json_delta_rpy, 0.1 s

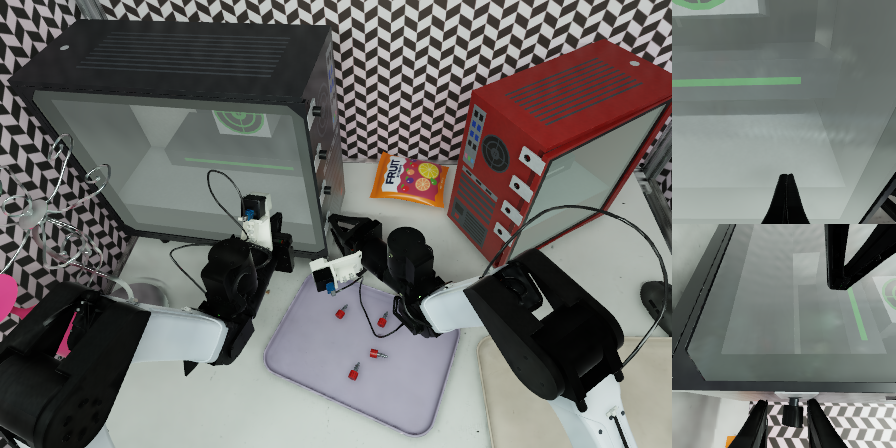R 490 70 110, 70 72 -4, 4 2 100, 28. L 470 169 151, 98 -16 -12, -16 -99 0, 0. Camera 2 -2 725, 62 9 -78, 5 -100 -8

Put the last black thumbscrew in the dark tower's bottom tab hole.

{"right": {"position": {"x": 0.0, "y": -1.5, "z": -0.2}, "grip": 0.33}}
